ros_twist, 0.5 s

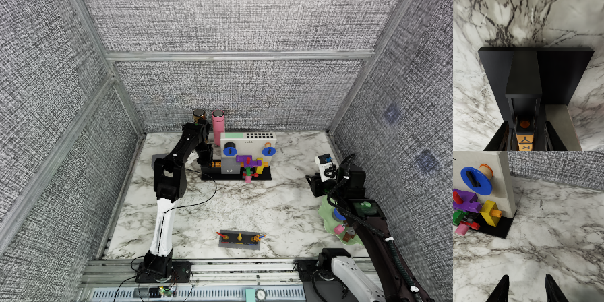R 290 -275 217, 79 20 -57, 25 -97 0, 35. L 459 144 80, 0 -26 -97, 100 -1 0, 36. Camera -118 64 887, 63 0 -78, -1 -100 -1

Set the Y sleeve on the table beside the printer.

right_twist: {linear: {x: 0.000, y: 0.000, z: -0.001}, angular: {x: 0.00, y: 0.00, z: 0.00}}
right_gripper: {position: 0.036}
left_twist: {linear: {x: 0.000, y: 0.000, z: 0.000}, angular: {x: 0.00, y: 0.00, z: 0.00}}
left_gripper: {position: 0.000}
